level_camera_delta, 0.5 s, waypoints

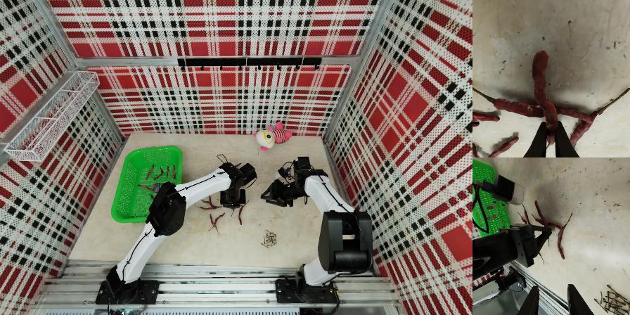R 115 748 421, -70 70 13, 69 71 -12, 26. L -15 857 444, 1 100 2, 100 -1 2, 7. Camera 878, 0 77 64, 100 0 0

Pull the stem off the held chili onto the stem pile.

R481499499503499502500 L496458501498501488497
